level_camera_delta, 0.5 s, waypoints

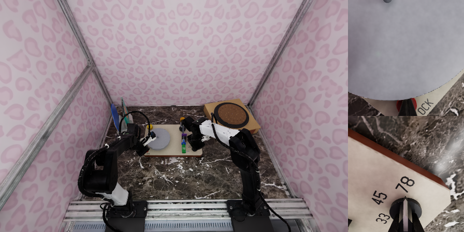R 121 833 440, -1 100 0, 49 0 -87, 12. L -183 835 429, 30 92 25, 63 0 -78, 0. Camera 888, -1 76 65, 100 1 0

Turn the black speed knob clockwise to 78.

R500497500501503500517 L498491499499499501500
